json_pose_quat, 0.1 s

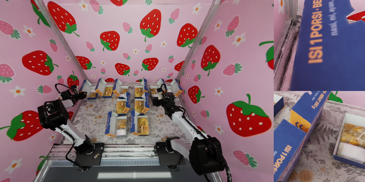R 354 -227 186, 80 31 -51, 35 -94 -1, 75. L 474 505 112, 87 -2 -48, 8 -98 18, 55. Camera -73 -51 800, 64 -1 -77, -1 -100 0
{"right": {"position": [0.354, -0.227, 0.186], "rotation": [0.092, -0.856, -0.153, -0.485], "gripper": 0.075}, "left": {"position": [0.474, 0.505, 0.112], "rotation": [0.059, 0.858, 0.079, 0.505], "gripper": 0.055}}

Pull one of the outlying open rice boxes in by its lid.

{"right": {"position": [0.351, -0.228, 0.178], "rotation": [0.079, -0.888, -0.159, -0.424], "gripper": 0.074}, "left": {"position": [0.474, 0.504, 0.112], "rotation": [0.057, 0.859, 0.079, 0.503], "gripper": 0.030}}
